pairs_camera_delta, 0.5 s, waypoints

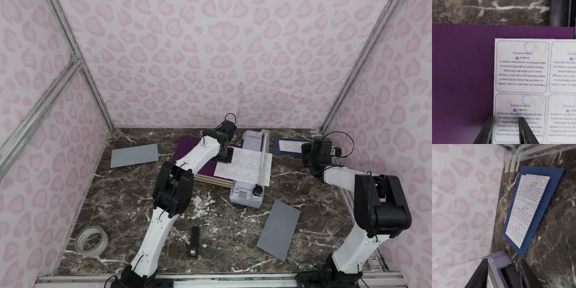R 401 20 998, 13 -31 94, 16 94 29, 35. L 25 66 1010, 7 33 94, 97 18 -14, 29. Camera 889, 3 -65 -76

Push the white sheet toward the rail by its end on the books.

R: position x=-38 y=+8 z=-31 rotation rx=+11.7 ry=-3.7 rz=-18.2 grip=+10 | L: position x=+5 y=+33 z=+12 rotation rx=-4.2 ry=-1.4 rz=+0.9 grip=-1
